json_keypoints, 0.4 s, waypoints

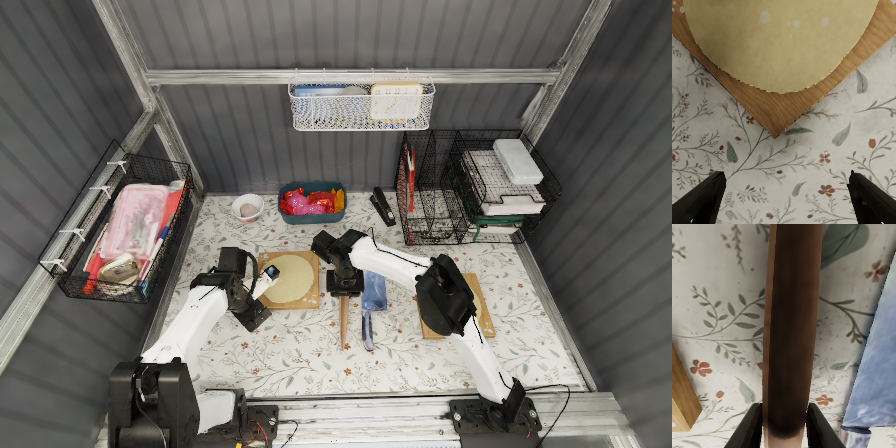R 310 37 33, 0 2 -100, -2 -100 -2, 28. L 258 294 82, 27 -1 -96, -69 -70 -19, 88. Camera -117 65 882, 63 -1 -77, -2 -100 -1
{"right": {"points": [310.2, 35.1, 152.5, 310.2, 61.0, 32.9, 309.4, 13.2, 32.2]}, "left": {"points": [224.6, 295.6, 197.5, 220.4, 256.4, 72.0, 294.7, 331.9, 92.2]}}

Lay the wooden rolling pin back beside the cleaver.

{"right": {"points": [305.6, 36.4, 142.9, 305.2, 54.4, 22.8, 304.3, 17.2, 23.0]}, "left": {"points": [224.7, 295.5, 197.5, 220.5, 256.3, 72.0, 294.8, 331.8, 92.2]}}
